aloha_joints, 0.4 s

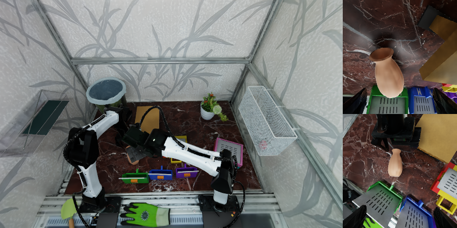R joints 68 103 105 -64 12 33, 198 83 249, 37 35 -86, 54 -84 -11, 91. L joints -13 113 88 -75 15 -37, 311 187 95, -21 -20 -96, 43 -90 9, 90. Camera -116 -58 893, 64 -1 -77, -1 -100 0
[-0.232, 1.964, 1.541, -1.305, 0.259, -0.648, 0.99, 1.183, 1.793, 1.836, -1.117, 0.211, 0.583, 1.00]

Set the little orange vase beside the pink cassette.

[-0.202, 2.007, 1.519, -1.405, 0.311, -0.702, 1.00, 1.183, 1.793, 1.836, -1.117, 0.211, 0.583, 1.00]
